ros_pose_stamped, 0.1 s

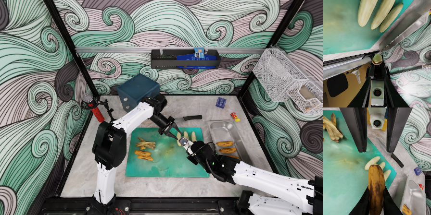R 261 -90 122, 75 24 -61, 60 -64 48, 25. L 293 -23 172, -37 -74 -56, 60 -65 47, 28. Camera -58 58 799, 65 0 -76, 0 -100 0
right_pose: {position: {x: 0.2609, y: -0.0895, z: 0.1218}, orientation: {x: 0.796, y: 0.415, z: 0.434, w: 0.074}}
right_gripper: {position: 0.0251}
left_pose: {position: {x: 0.2925, y: -0.0233, z: 0.1723}, orientation: {x: 0.854, y: 0.223, z: -0.307, w: 0.356}}
left_gripper: {position: 0.0285}

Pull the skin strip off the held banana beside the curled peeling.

right_pose: {position: {x: 0.2609, y: -0.0894, z: 0.1218}, orientation: {x: 0.796, y: 0.415, z: 0.434, w: 0.074}}
right_gripper: {position: 0.0238}
left_pose: {position: {x: 0.2901, y: -0.0279, z: 0.1691}, orientation: {x: 0.853, y: 0.221, z: -0.306, w: 0.360}}
left_gripper: {position: 0.0287}
